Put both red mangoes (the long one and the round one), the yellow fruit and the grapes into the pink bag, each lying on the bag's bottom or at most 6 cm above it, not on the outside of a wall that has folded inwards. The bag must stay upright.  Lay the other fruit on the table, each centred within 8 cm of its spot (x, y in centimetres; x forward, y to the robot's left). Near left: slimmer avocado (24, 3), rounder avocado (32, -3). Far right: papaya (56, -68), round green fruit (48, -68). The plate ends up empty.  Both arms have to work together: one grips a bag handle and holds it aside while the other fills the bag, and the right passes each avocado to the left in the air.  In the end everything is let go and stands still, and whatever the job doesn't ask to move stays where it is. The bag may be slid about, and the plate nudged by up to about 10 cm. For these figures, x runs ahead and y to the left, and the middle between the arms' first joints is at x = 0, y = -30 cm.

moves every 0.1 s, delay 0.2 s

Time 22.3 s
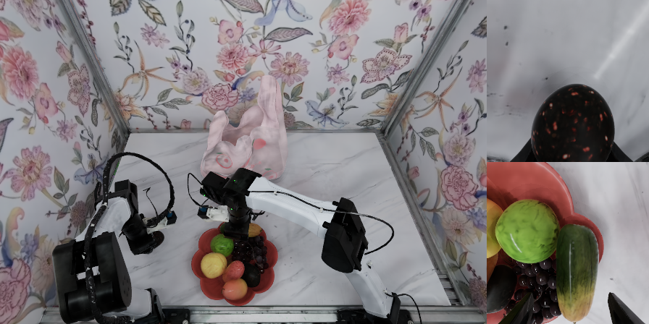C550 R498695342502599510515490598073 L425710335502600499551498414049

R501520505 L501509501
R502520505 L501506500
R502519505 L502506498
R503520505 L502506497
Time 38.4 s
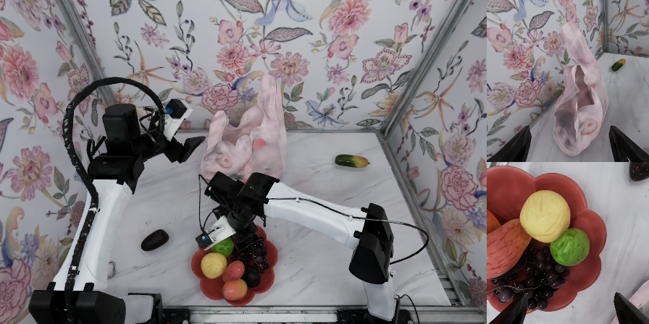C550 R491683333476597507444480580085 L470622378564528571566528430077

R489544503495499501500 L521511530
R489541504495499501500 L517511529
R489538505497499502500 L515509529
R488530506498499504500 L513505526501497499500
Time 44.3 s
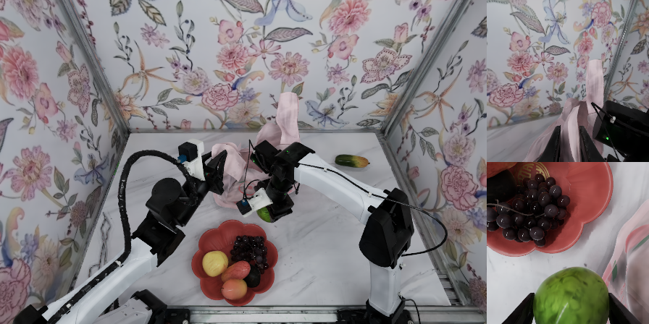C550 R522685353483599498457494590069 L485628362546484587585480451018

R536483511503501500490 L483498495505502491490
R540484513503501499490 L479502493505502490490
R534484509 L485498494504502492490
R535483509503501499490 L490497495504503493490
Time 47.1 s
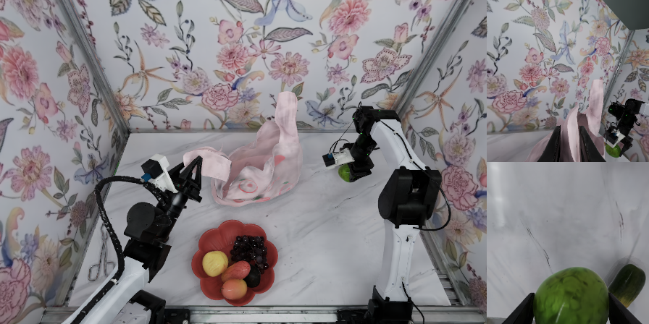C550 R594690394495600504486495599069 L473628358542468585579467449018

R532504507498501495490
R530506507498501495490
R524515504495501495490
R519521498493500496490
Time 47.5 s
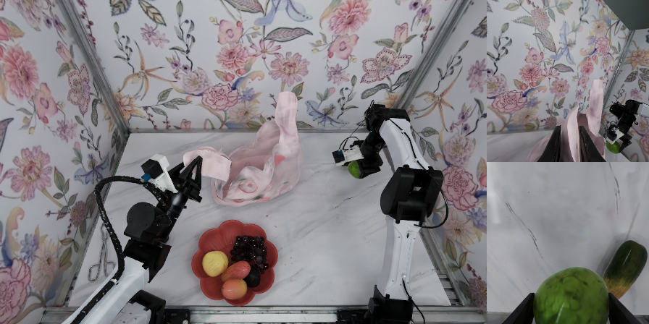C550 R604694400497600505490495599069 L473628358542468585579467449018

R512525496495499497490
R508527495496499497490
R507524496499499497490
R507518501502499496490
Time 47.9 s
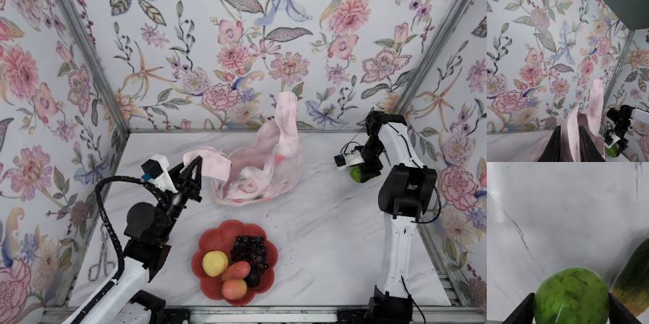C550 R607706398498600497491503600069 L473628358542468585579467449018

R507507503503499496490
R507505503502499497490
R507505503502499497520
R507505502501499497520
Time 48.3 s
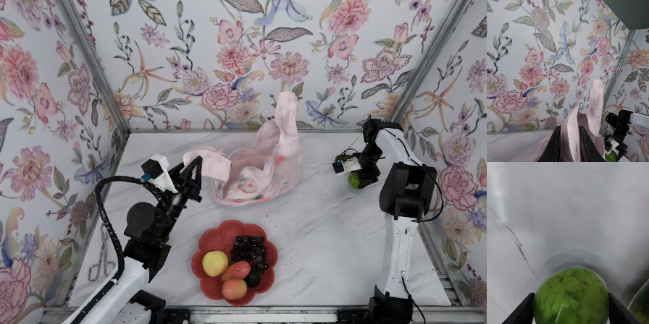C550 R607709398498600497491502600069 L473628358542468585579467449018

R507505502501499497518
R507498500500499497500
R506494499
R504494498
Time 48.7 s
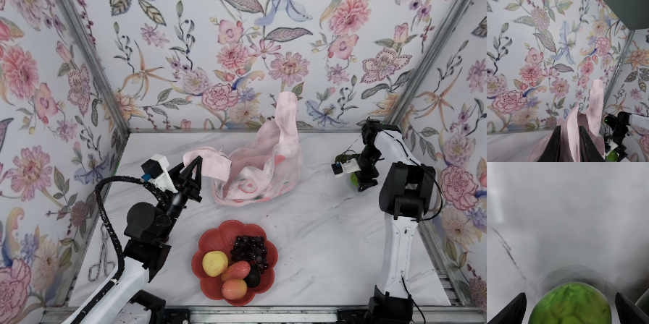C550 R607712399499600499491501600087 L473628358542468585579467449018

R502482498
R500471498
R496459496501500500500
R492456491
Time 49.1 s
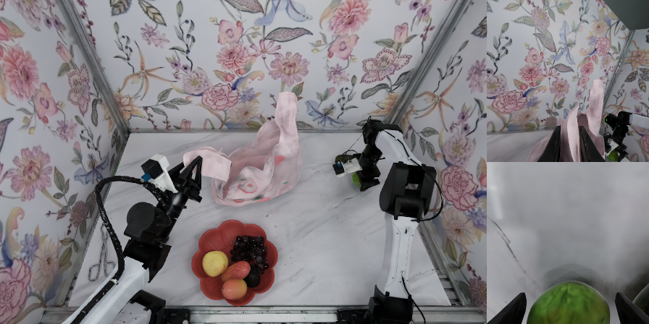C550 R609708400501600500490500600087 L473628358542468585579467449018

R490460486
R480461481
R470466474
R462469470
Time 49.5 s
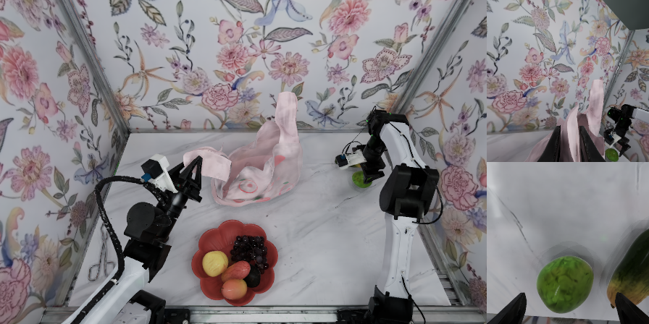C550 R609699400501600501490499600087 L473628358542468585579467449018

R456470471
R456474473501501501500
R457481473
R469486484503502501500
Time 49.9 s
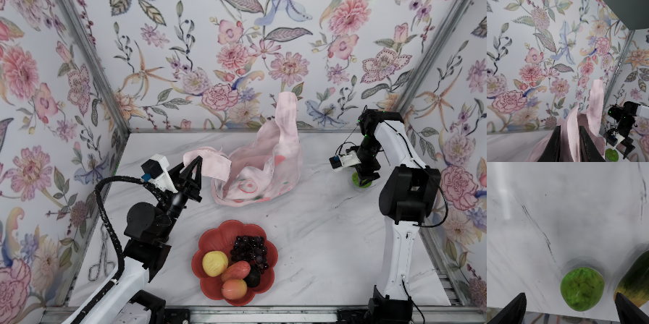C550 R597693390501600496488504599087 L473628358542468585579467449018

R469487485504503501500
R466486485505503502500
R459486479505503502500
R466484485505502502500
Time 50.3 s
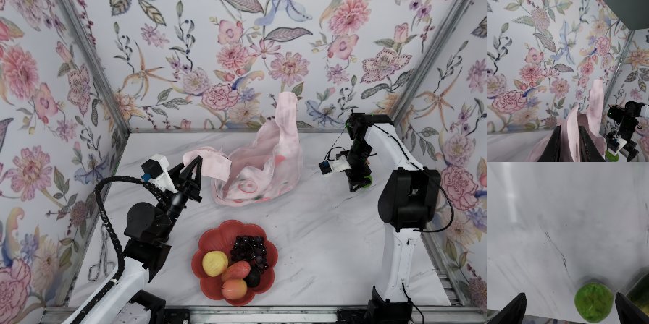C550 R588693384501600495488505599087 L473628358542468585579467449018

R466484485505502502500
R465486484505503503500
R460488477504503503500
R465487482504503503500
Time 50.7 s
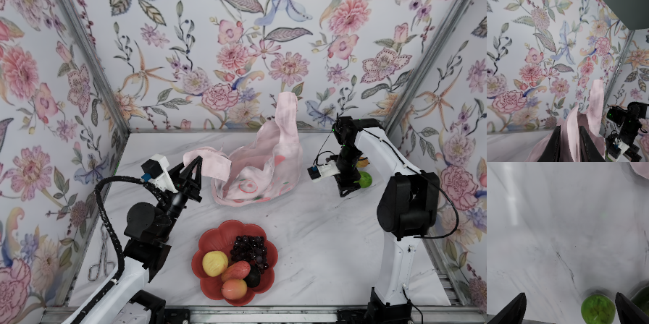C550 R578691378502600496487504599087 L473628358542468585579467449018

R465486483504503503500
R465487482504504503500
R460488476503503503500
R466488480503503503500
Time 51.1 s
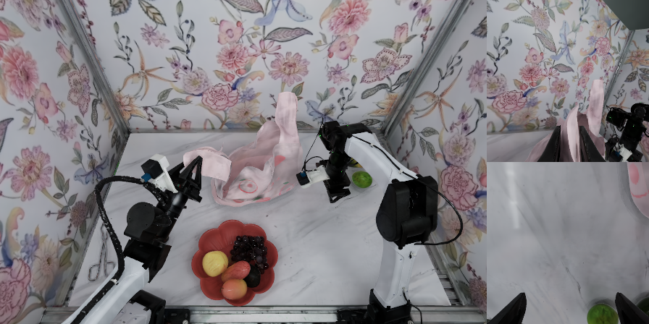C550 R569690373502600497487503599087 L473628358542468585579467449018

R466487481504503504500
R466487480503504504500
R461488475503504504500
R466488479503503504500
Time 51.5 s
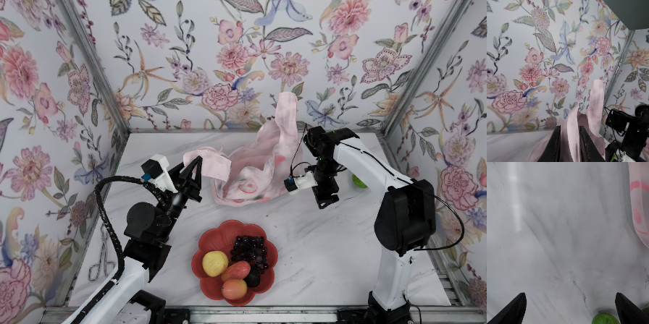C550 R559689367502600498486503599087 L473628358542468585579467449018

R467489478502503504500
R467488478502504504500
R461488474502504504500
R467488478502503504500
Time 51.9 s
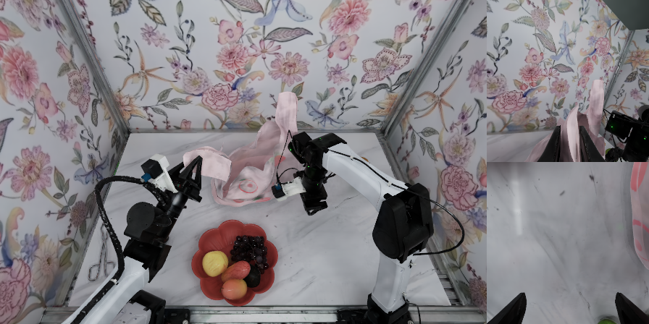C550 R549689361502600499486502599087 L473628358542468585579467449018

R468488477502504504505
R468487477502504505505
R462486474502504505500
R468486478502503505500
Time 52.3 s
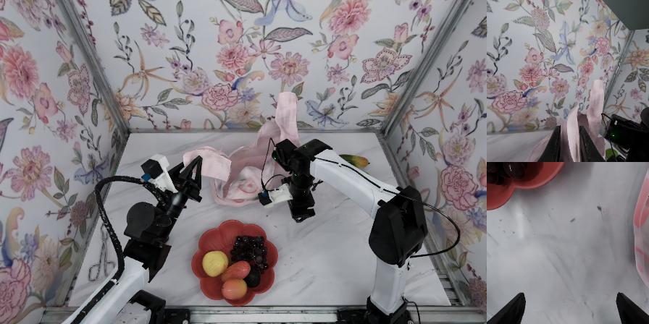C550 R539688355502600499485501599092 L473628358542468585579467449018

R467485479502503505500
R466485479502504505500
R460485475501504504500
R467489477500503503500
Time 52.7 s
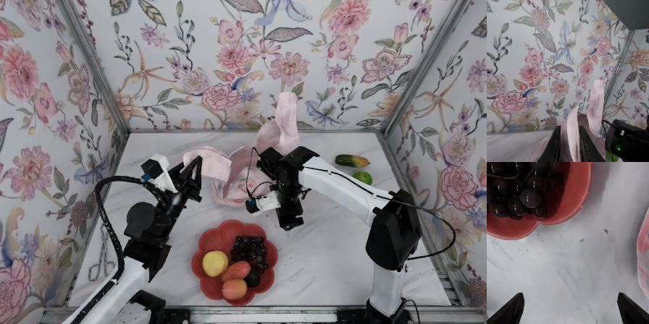C550 R529687349500600501485499599092 L473628358542468585579467449018

R469493477499504502500
R470496476498504501500
R464496474498504501500
R470496477499503501500
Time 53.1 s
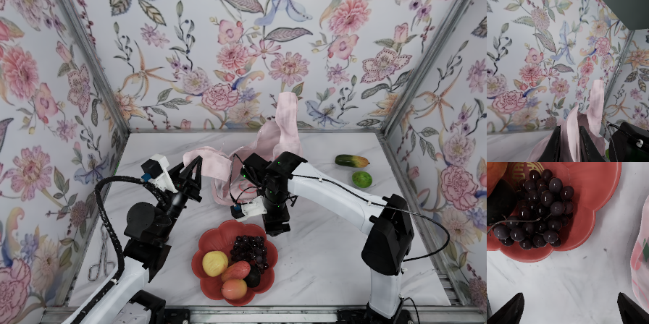C550 R519684343498600502485497599092 L473628358542468585579467449018

R471496477499503501500
R471495477499504501500
R463494474499503501500
R471495477499503501500
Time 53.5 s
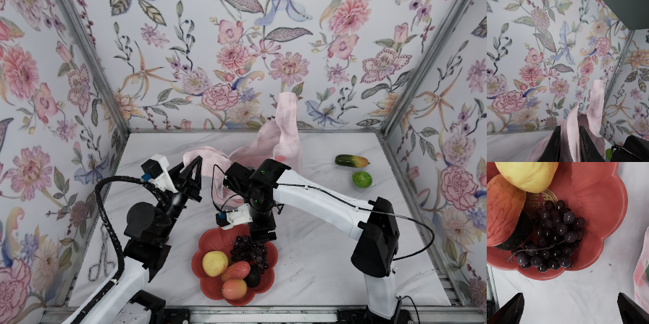C550 R509684337497600503484497599092 L473628358542468585579467449018

R485497484498503500500
R498498492498504500500
R500497496499503500500
R499497497499503501500
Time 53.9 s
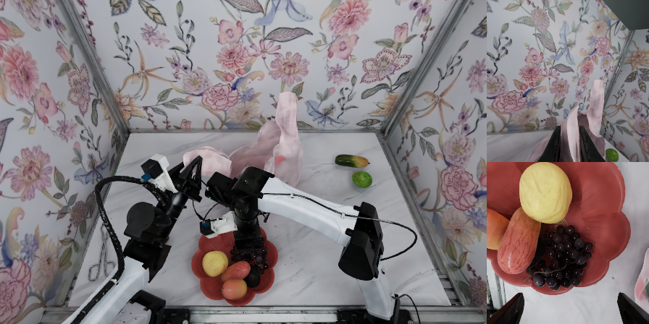C550 R501683331497600502484497599092 L473628358542468585579467449018

R499497497
R498497497
R498497498
R498497498
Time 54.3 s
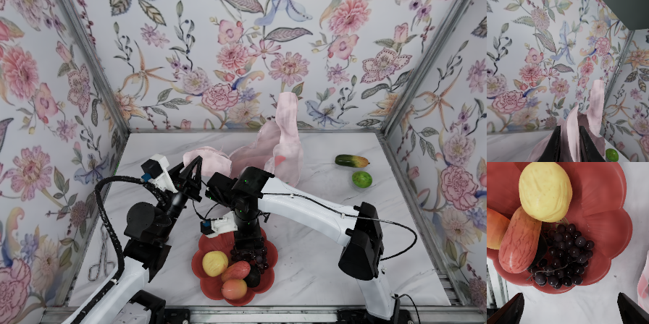C550 R502683331498600502486498599092 L473628358542468585579467449018

R499498499
hold
hold
hold
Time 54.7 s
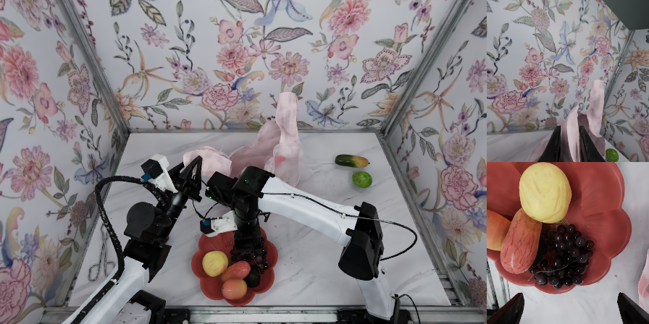C550 R501683331497600502487498599092 L473628358542468585579467449018

hold
R491504494501501503500
R483508489502503506500
R472514482503505510500
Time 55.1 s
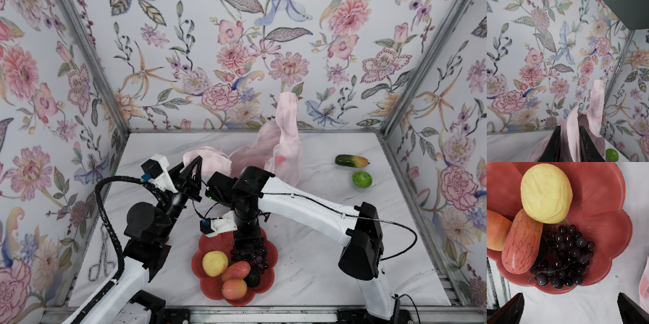C550 R501683331497600501487498599092 L473628358542468585579467449018

R464516477503506513500
R458512477505507517500
R457512482505508518500
R457515485505508518500
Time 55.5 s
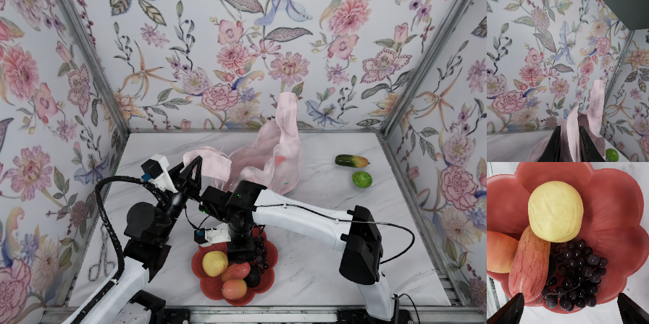C550 R494691324492600502491497600092 L473628358542468585579467449018

R465511492504507515500
R471514497504505512500
R476517501504504510500
R483517502503503507500
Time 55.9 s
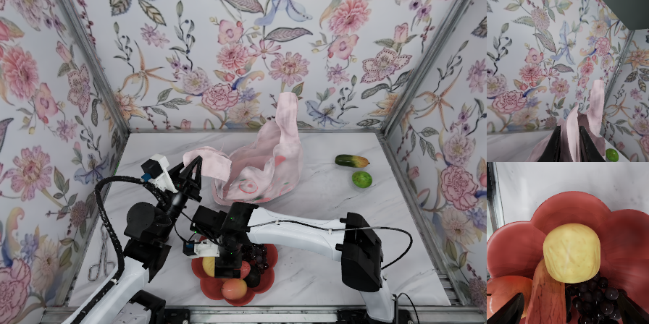C550 R486696319482598505497494600092 L473628358542468585579467449018

R486520502503502504500
R487520503502501503500
R488524502
R492525501
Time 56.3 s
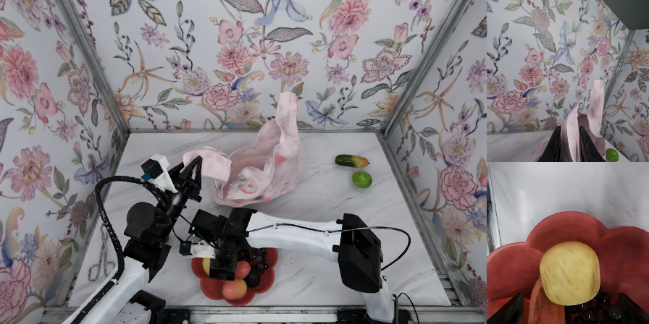C550 R482699320477597507500493600092 L473628358542468585579467449018

R494522501
R494519500
R493518501
R494520500
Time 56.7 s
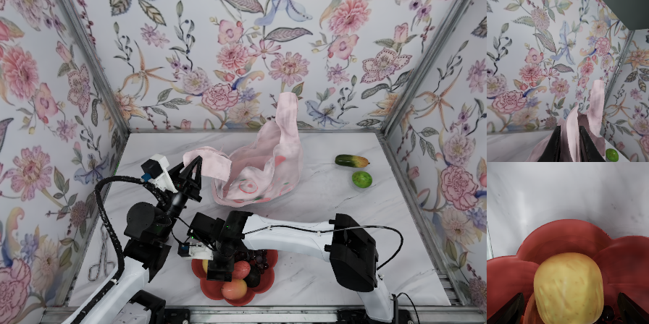C550 R481703320477597507500493600092 L473628358542468585579467449018

R495521500
R496519499
R496515499
R497512499
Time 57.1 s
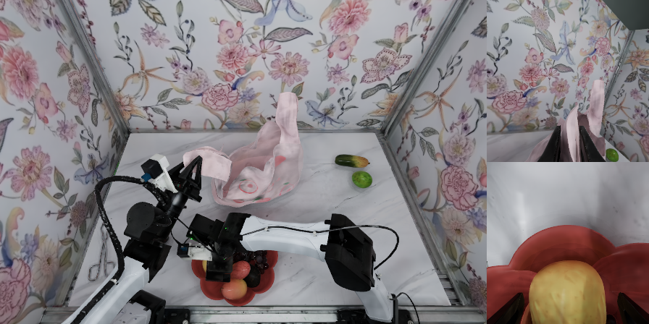C550 R480706321477597507501493600092 L473628358542468585579467449018

R498511499502500500494
R498511499502499500494
R498511499501500500488
R498509499501500500488
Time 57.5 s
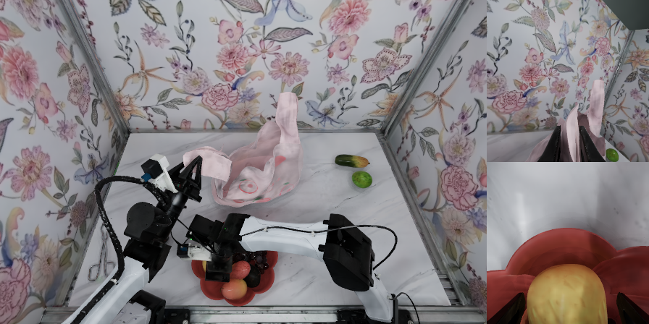C550 R480707320476597507501493600086 L473628358542468585579467449018

R499506501502500500488
R500503501501500500488
R500500501501500500488
R500500501501500500488
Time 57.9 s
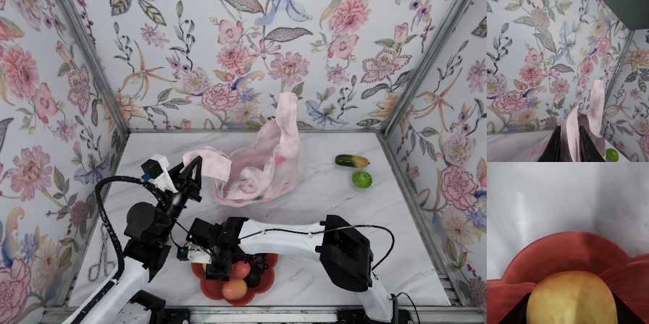C550 R479709320476597507500492600071 L472628358542468585579467449018

R500499501500500500488
R500500501500500500488
R500500500500500500494
R500500500500500500494
